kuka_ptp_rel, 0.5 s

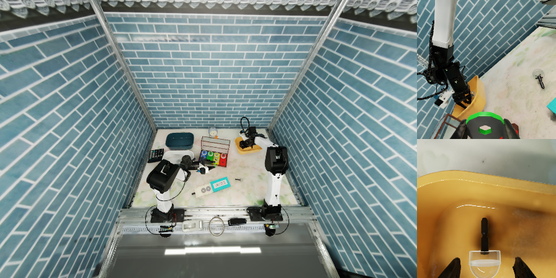R joints 3 127 97 -35 -7 -17, 521 -258 38, 41 14 -90, 36 -93 2, 52. L joints -24 107 32 76 63 44, 272 16 155, 5 -100 0, -70 -4 -71, 33. Camera -107 61 891, 63 -1 -77, -1 -100 1

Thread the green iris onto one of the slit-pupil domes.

R: PTP_REL {A1 0.02, A2 0.05, A3 0.03, A4 0.06, A5 0.01, A6 0.02}
R: GRIP(52.2)
L: GRIP(24.7)
